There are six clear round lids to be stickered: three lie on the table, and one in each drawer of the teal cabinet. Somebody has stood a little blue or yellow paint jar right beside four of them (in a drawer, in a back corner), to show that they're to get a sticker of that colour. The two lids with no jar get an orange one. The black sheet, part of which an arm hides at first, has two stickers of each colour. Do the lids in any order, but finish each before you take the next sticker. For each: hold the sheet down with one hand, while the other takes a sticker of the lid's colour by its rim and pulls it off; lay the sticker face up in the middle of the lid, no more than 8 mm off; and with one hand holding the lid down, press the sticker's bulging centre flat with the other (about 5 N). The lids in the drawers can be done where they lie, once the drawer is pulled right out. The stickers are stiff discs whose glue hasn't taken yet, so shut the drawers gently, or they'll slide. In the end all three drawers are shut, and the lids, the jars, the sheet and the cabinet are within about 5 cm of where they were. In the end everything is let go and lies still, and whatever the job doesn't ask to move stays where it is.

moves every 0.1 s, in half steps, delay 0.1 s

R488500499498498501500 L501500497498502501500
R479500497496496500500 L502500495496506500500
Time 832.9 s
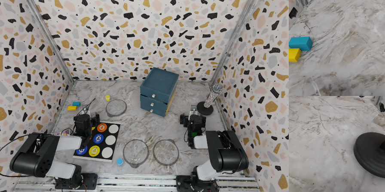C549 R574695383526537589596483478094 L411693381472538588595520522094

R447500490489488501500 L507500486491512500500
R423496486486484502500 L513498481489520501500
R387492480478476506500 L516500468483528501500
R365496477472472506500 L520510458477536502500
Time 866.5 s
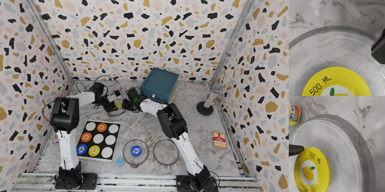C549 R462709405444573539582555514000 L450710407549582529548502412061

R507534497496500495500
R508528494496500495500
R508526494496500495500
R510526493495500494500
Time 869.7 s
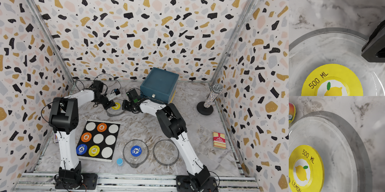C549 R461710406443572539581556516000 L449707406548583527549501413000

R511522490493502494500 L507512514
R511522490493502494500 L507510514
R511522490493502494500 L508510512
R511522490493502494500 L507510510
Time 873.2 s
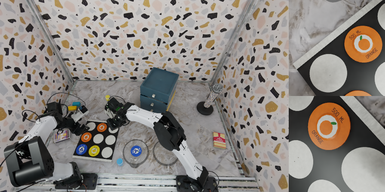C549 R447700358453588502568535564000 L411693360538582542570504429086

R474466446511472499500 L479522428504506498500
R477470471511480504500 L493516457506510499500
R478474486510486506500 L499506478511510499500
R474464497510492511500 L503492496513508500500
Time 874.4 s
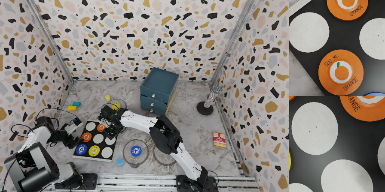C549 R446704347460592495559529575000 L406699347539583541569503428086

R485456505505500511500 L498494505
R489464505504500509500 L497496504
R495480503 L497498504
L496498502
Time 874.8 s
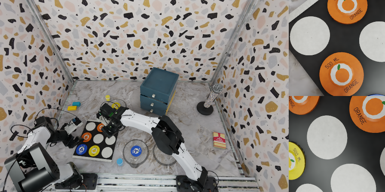C549 R443698347455589498557530577000 L406698347539582542569504428086

R502508499 L496498502
R504510498
R504510498
R504510498
R502510499
R502510499
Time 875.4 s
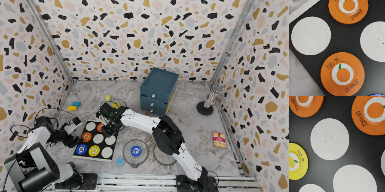C549 R443697347454589498556530577000 L406698347539582542569504428086

R504510498
R502510499
R502508499
R502508499
R502508499
R502508499
R502508499
R504518498 L505512502
R504528498498500496500 L509522505
R507544497497500495500 L519536507496500500500
R511558495497500493500 L528552507492498497500
R514566491494502492500 L531560505489496496500
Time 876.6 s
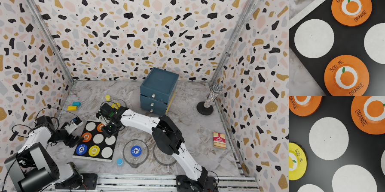C549 R444700347456590497557530576000 L408700349540581543568506427086

R513564494497502493500 L524562504488494499500
R507554497 L513554505492494502500
R502546499 L504548503495492503500
R501538502 L499542498495492503500
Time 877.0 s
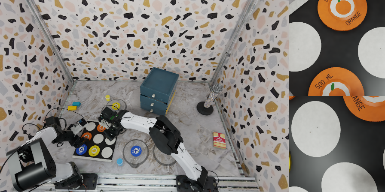C549 R445707346459591496558530576000 L411707350541582540568503426086

R501534502 L500536496495494503500
R502532499 L502532495494496501500
R502532499 L503528492494498501500
R506532499498500496500 L504528489494498501500
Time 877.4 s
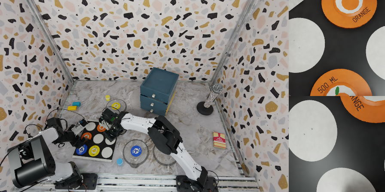C549 R445710346458591496558530576000 L410710351539582542569504428086

R510532498497500495500 L505528487493498499500
R514534496498500492500 L505524487493498499500
R517534494498502490500 L505522487493498499500
R517528494498502490500 L507518486494498501500
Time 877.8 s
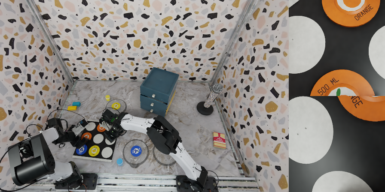C549 R445712346459591496558530576000 L410711351539582542569504428086

R515526495498502492500 L507518486493498499500
R515526495498500492500 L507518486493498499500
R515526495498500492500 L504514489494498501500
R515526495498500492500 L503510492
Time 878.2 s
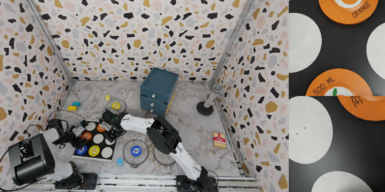C549 R445712346459591495558530576000 L411712350539582541569503428086

R515526495498502492500 L501506497
R515526495498502492500 L501504497
R515524495498502492500 L501504497
R515524495497500493500 L501504497498500501470
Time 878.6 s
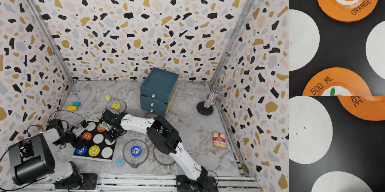C549 R445712346459591496558530576000 L411713350539583540570502428086

R514524493497500493500 L501504497498500501470
R514524493497500493500 L502504495497500499484
R514524496498502492500 L500504496497500499495
R514524496498502492500 L500504496498500501495
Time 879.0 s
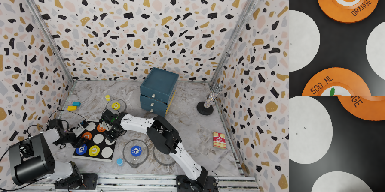C549 R445712346459591496558530576000 L411713350539583541570502428061

R514524496498500492500 L500504496497500499495
R514522496497500495500 L500504496497500499505
R513522494497500495500 L500504496
R513522494497500495500 L501494502502500499500
R515524495498502492500 L500484509506502499500
R515524495498502492500 L501474513510502498500
R515524495498500492500 L502462514513502499500
R515524495497500493500 L502454514513502499500
R514524493497500493500 L502446514513502499500
R514524496497500493500 L502446514509502496500
R514524496498500492500 L503448512506502495500
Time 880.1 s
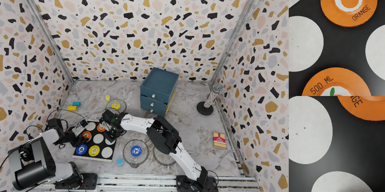C549 R445712346459591495558530576000 L411709350538582543569505428061

R500496504503502501500 L505454511506502495500
R486470513505500511500 L504456509506502495500
R487438515508500516500 L512452507506504495500
R490408516509502520500 L519448507508506494500
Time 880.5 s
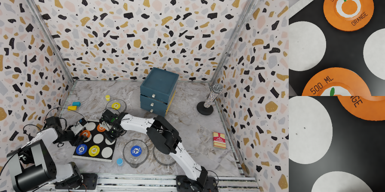C549 R445712346459591495558530576000 L411706350538582542569505428061

R510380513506502522500 L543430502510514493500
R530352508502504523500 L566416495510522493500
R570346503496504524500 L609408487511534490500
R603356498491504522500 L640412478507540488500
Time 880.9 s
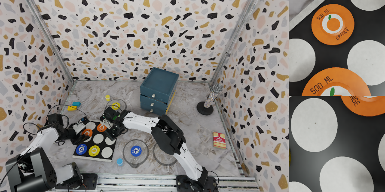C549 R448703346455589496558532575000 L418699349542582540562507422061

R635396485486504518500 L668434467502546486500
R646428478485502516500 L678450465498546486500
R651454469485500516500 L680462469496544491500
R648462468485498516500 L676464479499540494500
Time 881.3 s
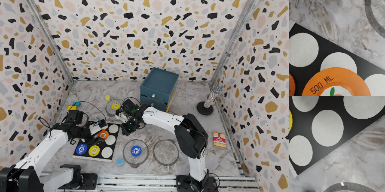C549 R472692345452587492562541567000 L446692341556580523534504406061

R647464469486496518500 L676466493502538495500
R648468468486494518500 L677470501505536496500
R650474463486494518500 L681474504506538495500
R653482455485494516500 L687474503510540493500
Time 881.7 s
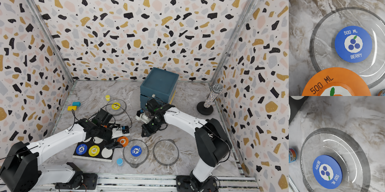C549 R499692343449585485565549558000 L474692333557582501505498400061

R651484449485492516500 L687474503511542490500
R649484445484490514500 L687474498511546490500
R629492446485488516500 L668484501509544491500
R613500445487488515500 L649496498508542494500
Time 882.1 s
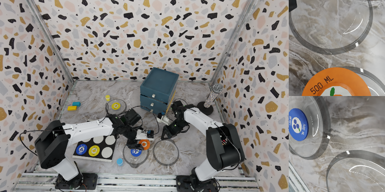C549 R526694340446582480567556549000 L504693330555582488480499402061

R581510447489486514500 L611512496505538496500
R558518450490486511500 L587522497503534496500
R535516461493486508500 L556516496501526497500
R522508472496490506500 L539506497500522496500
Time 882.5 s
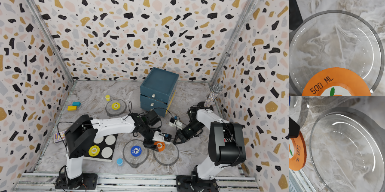C549 R540698334443578473564563545000 L522698330551584481464501407061

R511498481498492505500 L523490498499516494500
R504492485500494504500 L519482498500512491500
R500488487 L514480498498510492500
R500488487 L514482496498508492500
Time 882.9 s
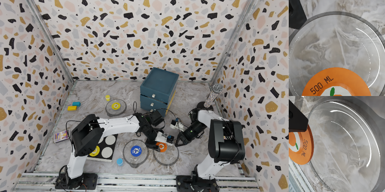C549 R542700333443577471562563547000 L524700330549585479459501409061

R500488487 L514482496498508492500
R500488487 L514482498498508492500
R499488487 L514484498498506492500
R498488492 L508490498499504494500
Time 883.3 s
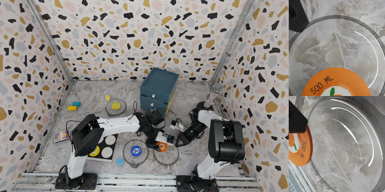C549 R543699332443576470561564547000 L525699330550584478458501409061

R498490496 L504498498
R497492499
R499494503
R499498503
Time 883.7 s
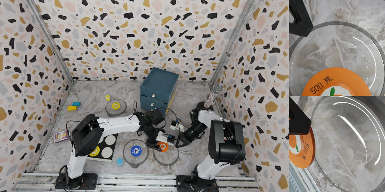C549 R542698331442576469560565547000 L526698329551582476456501410061

hold
hold
hold
hold
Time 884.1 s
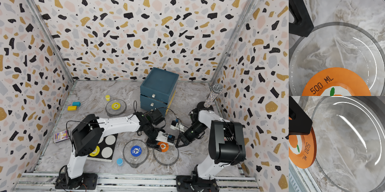C549 R543698331442576469560565547000 L526698330552582476456502410061

hold
hold
L497502499
hold
L497502499
L496502500
L496502500
L496502500
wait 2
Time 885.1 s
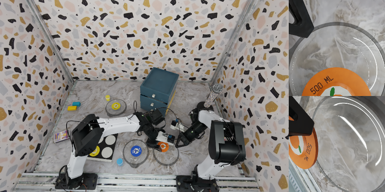C549 R542698331442576469560565547000 L526698330552582476456502410061

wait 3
R500508500 L506508499
R502516499 L512516497
R501526497497500499500 L522528494
R503534496 L528540489501498502500
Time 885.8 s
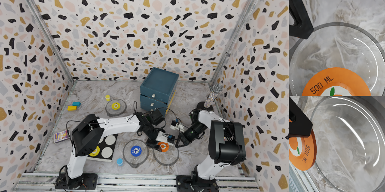C549 R542699331442576470560564547000 L526699329552582476456502410061

R503540496496500500500 L530546488
R503542496493500499500 L530544493
R502538499 L522536501
R503534501 L516532506
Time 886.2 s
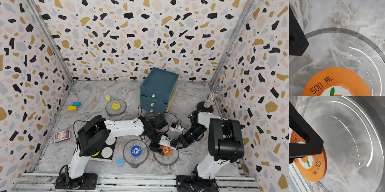C549 R543705330442575469560565546000 L530706326551583475455501411061

R502530499 L510526506
R502526499 L506524504
R501524497 L504520505
R501522497 L504518505
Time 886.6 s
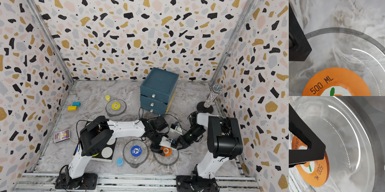C549 R543707331442575469560565546000 L531708327552582476456502410061

R503520496 L504516503
R503520496496498497500 L502516504
R505520497498498496500 L501514502
R508520498499496494500 L501512502
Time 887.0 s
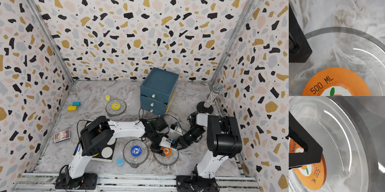C549 R543709331442576470560565547000 L531709327552582476456502410061

R510520498499496494500 L501512502
R512520497498496492500 L501512502
R511518495497496493500 L501510502
R510518493497496493500 L500506500
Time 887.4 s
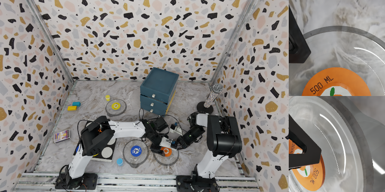C549 R543710332442576471560564548000 L531710327552582477456502410061

R511518495497496493500
R510518493497496493500
R511518495497496493500
R511516495497496493500
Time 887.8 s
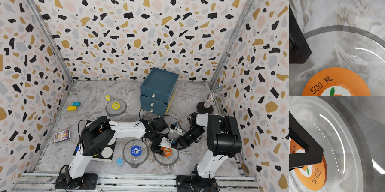C549 R543710332442576471560564547000 L532710327552582477457502410061

R509514496499496494500
R510514498501496493500
R510514498501496493500
R510514498501496493500 L500502500501500502515
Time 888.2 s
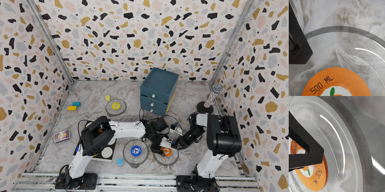C549 R543710331441575470560565546000 L532710327552582477457502410061

R510514498501496493500 L500502500499500503515
R510514498501496493500 L498502501499500503510
R510514498501496493500
R510514498501496493500
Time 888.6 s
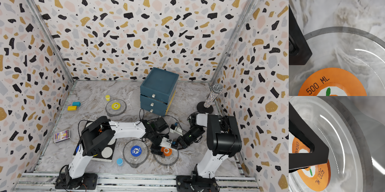C549 R543710331441575470560565546000 L532710327552583477457503410075

R510514498501496493500
R510514498501496493500 L505480502501500497500
R509514496501496493500 L511456504504502494500
R510514498501496493500 L511442504505502491500
R510514498501496493500 L514426507506502489500
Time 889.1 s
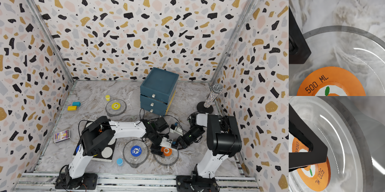C549 R543710331441575470560565546000 L531710327550583477457501410075

R510514498501496493500 L516424506506502489500
R510514498501496493500 L518420505507502486500
R510514498501496493500 L520424504507502486500
R510514498501496493500 L517430503507500486500
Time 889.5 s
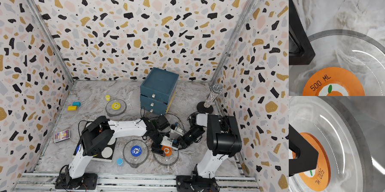C549 R543710331441575470560565546000 L532707327549584476457500410075

R510514498501496493500 L520432504507500486460
R510514498501496493500 L521436503508502485460
R510514498501496493500 L520446504507502486460
R510514498501496493500 L517458503507502486464
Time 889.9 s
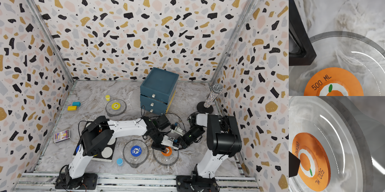C549 R543710331441575470560565546000 L532706327549584476457500410031

R510514498501496493500 L512472503506500489473
R510514498501496493500 L510484502505500491500
R510514498501496493500 L507494501504500494500
R510514498501496493500 L504504500
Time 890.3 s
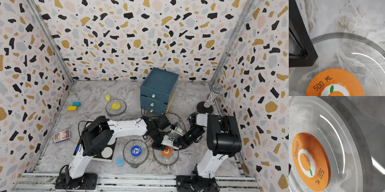C549 R543710331441575470560565546000 L532706328549584477457500410000

R510514498501496493500 L504510500
R510514498501496493500 L506514499
R510514498501496493500 L509512500502502495500
R510514498501496493500 L512508501503502492500
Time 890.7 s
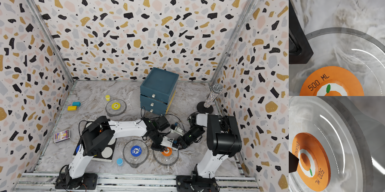C549 R543710331441575470560565546000 L531709327548585477457499410000

R510514498501496493500 L512504503503502492500
R510514498501496493500 L510504502503502492500
R510514498501494493500 L506508499502502495500
R510514498501496493500 L504512498
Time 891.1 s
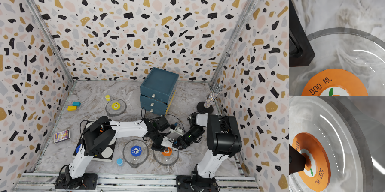C549 R543710331441575470560565546000 L532709328549584477457501410000

R510514498501496493500 L499516498
R510514498501496493500 L496520495500500500500
R510514498501496493500 L490524494500500504500
R510514498501496493500 L483530492497500508500
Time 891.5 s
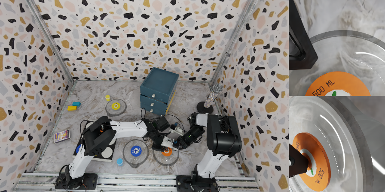C549 R543710331441575470560565546000 L533710328551583478457502410000

R510514498501496493500 L483530492497500508500
R510514498501496493500 L483530492497500508500
R510514498501496493500 L483530492497500508500
R510514498501496493500 L483530492497500508500
R510514498501496493500 L483530492497500508500
R510514498501496493500 L483528492498500510500
R510514498501496493500 L481528493498500510500
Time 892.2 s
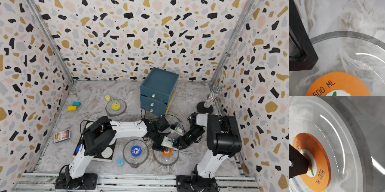C549 R543710331441575470560565546000 L533710328551583478457502410000

R510514498501496493500 L481528493498500510500
R510514498501496493500 L497500499500500500500
R510514498501496493500 L513472505502500490500
R503504496498498496500 L520452504504502485500
R496494495496500502500 L527430505505502478500
R497478504501504502500 L525428506507500477500
R499462512506506499500 L522424509506498475500
R503432525512512497500 L514404516508490470500
R506404537514520493500 L508384521510482464500
R509374562519532489500 L500358538515468456500
R511356575522544485500 L499338560519454447500
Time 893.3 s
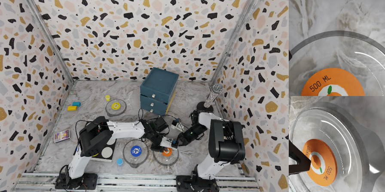C549 R543702337442579481564559549000 L532706327555581480461503408000

R511354594524554480500 L492340586519440442500
R512358605527562476500 L491348599521432441500
R511370618526568475500 L489360609521428441500
R511378627529570473500 L486368611521426441500
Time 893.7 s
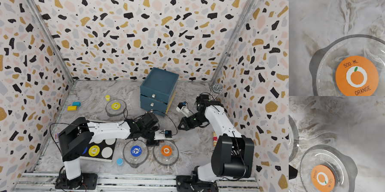C549 R546680353450586509580543541000 L526693336570572502489513401000

R514382644536574472540 L480368613520424440500
R520384656541576470540 L475364616522422439500
R522390669543578469529 L472360619524418438536
R522394679547580469505 L468358619526418437536
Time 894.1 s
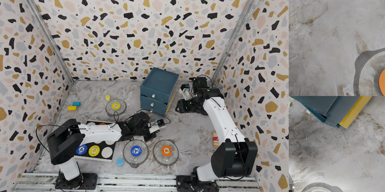C549 R546663373470588536595524520040 L521687350573560532527517405006

R521394680552580469500 L462358617526418437523
R521390680556578469500 L454358614527418439500
R523404666555574472500 L453362606526424442500
R523420653555570472500 L451370598525428446500
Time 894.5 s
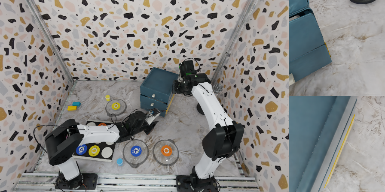C549 R546650403504580560599504488043 L516678366563543565566515426036

R526452621549562477500 L454384586524438451500
R522468598544554481500 L461396576522444457500
R519472568538542487500 L473406559518458463500
R514464553536532492500 L480412547518468467500
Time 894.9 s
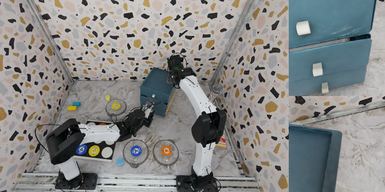C549 R547651417527570566595494468043 L510673375549534580583511445036

R508454536531522496500 L487416533516480473500
R504452527527516501500 L491422524517486474500
R501458522523512502500 L496426520516490477500
R498462519519508502500 L499428516515492480500
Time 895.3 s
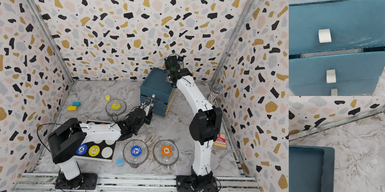C549 R549650420535564568591493459043 L508671379543530585588508453036

R495464518519506502500 L501432515515494480500
R494466516517506503500 L501432515513496481500
R495470513515504504500 L501438513512496483500
R496478511510502502500 L499450507509498487500
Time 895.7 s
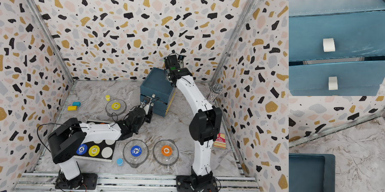C549 R549647422536561571590496457043 L509667380542526587589506455036

R500490504 L498464501506498490500
L497476499504500494500
L496482497
L498488496
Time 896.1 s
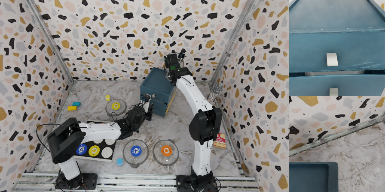C549 R549645423536559572590498456043 L509664381542522588590504456036

L499496498
R499504498 L499504498
L500508500
L500508500
